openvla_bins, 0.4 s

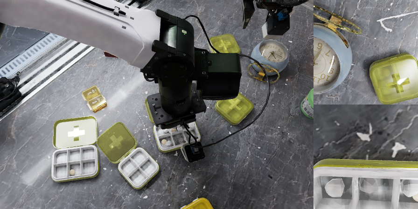R 44 39 584, 8 49 87, -96 28 -7, 12. L 225 -184 598, 0 57 82, -100 -4 2, 49. Camera 569, 0 -46 -89

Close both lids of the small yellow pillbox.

128 127 127 128 128 128 73 128 128 128 128 128 128 135
